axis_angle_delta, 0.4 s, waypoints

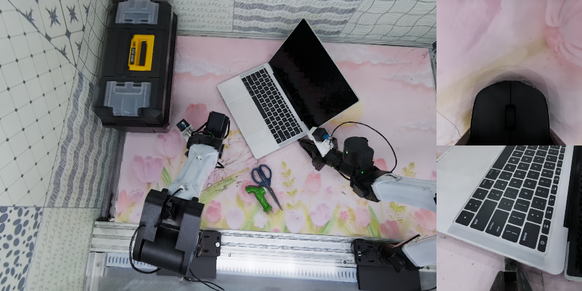R 334 -61 16, 54 62 -57, 76 -66 0, 13. L 287 286 18, 18 22 -96, 71 -70 -3, 57. Camera 113 217 836, 24 2 -97, 6 -100 0

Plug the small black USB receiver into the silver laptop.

right position: 0.3 0.2 0.1; rotation: -0.10 0.05 -0.99 10.1; gripper: 0.0
left position: -0.1 0.1 -0.2; rotation: -0.51 0.11 0.85 0.9; gripper: 4.6
